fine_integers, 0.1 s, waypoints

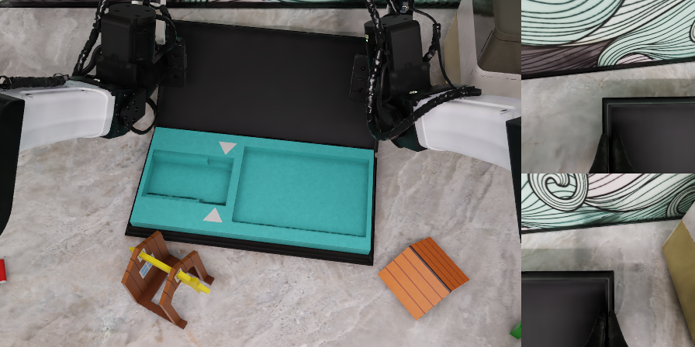R 539 -186 84, 82 -10 -57, -12 -99 0, 3. L 580 151 83, 87 -11 -48, -12 -99 0, 3. Camera -24 -11 731, 50 1 -87, 1 -100 -1
53865,-18591,8399,27278,-1621,14379,298,58036,15071,8346,26464,-1605,15652,301

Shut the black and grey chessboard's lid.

53508,-18117,12219,24978,-1303,17924,0,57097,15288,12236,23861,-1340,19250,0
